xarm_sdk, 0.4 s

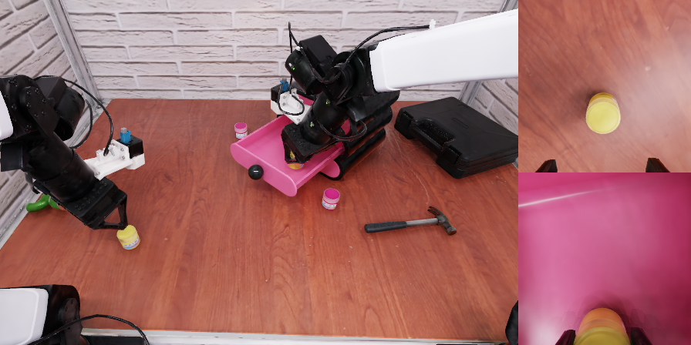R 353 -30 107, 35 26 -90, 61 -79 1, 34. L 200 299 97, 18 -11 -98, -55 -84 0, 57. Camera -128 33 502, 73 2 -68, 2 -100 -1
right.set_servo_cartesian([353.4, -29.6, 106.7, 179.4, -26.0, 38.2])
right.set_gripper_position(326)
left.set_servo_cartesian([199.6, 299.2, 96.6, -179.8, -12.4, -33.2])
left.set_gripper_position(547)

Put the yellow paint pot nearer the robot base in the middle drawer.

right.set_servo_cartesian([352.4, -30.6, 116.8, 179.4, -26.0, 38.2])
right.set_gripper_position(421)
left.set_servo_cartesian([204.0, 296.6, 66.7, -179.8, -12.4, -33.2])
left.set_gripper_position(554)
